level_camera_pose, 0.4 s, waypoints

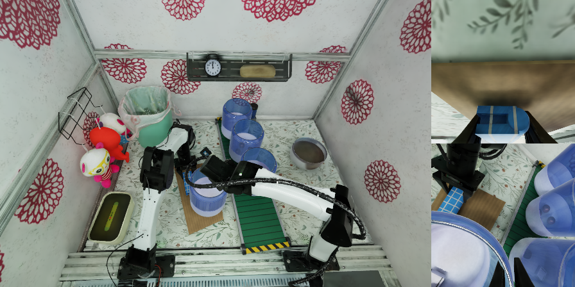R 39 670 404, -10 72 68, 75 -39 53, 9. L -114 862 486, 9 92 -37, 97 0 22, 45. Camera 888, 2 78 62, 100 -2 0
R510668351490572568575461553009 L472715372509592463597500522045

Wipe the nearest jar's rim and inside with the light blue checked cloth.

R513665349491574566576462553000 L472715372509592463597500522069
